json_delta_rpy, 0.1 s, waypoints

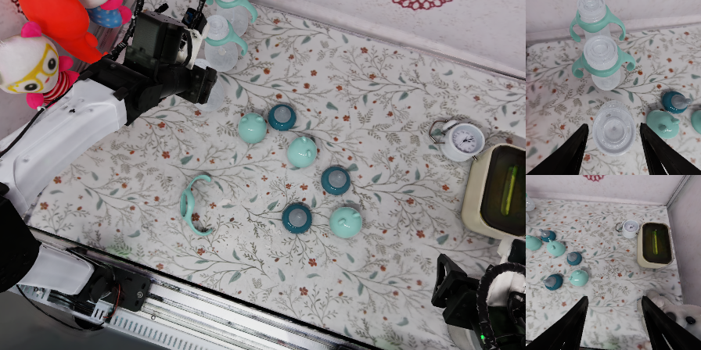R 236 -302 231, 69 6 -72, 9 -100 0, 72. L 460 241 140, 62 -9 -78, -15 -99 0, 68. Camera 156 7 762, 22 6 -97, 31 -95 1

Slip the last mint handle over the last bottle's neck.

{"right": {"position": {"x": 0.2, "y": 0.2, "z": 0.5}, "rotation": {"roll": 0.2, "pitch": 0.1, "yaw": 0.3}, "grip": 0.77}, "left": {"position": {"x": -82.6, "y": -32.2, "z": 22.0}, "rotation": {"roll": -10.2, "pitch": 12.0, "yaw": 13.4}, "grip": 0.74}}
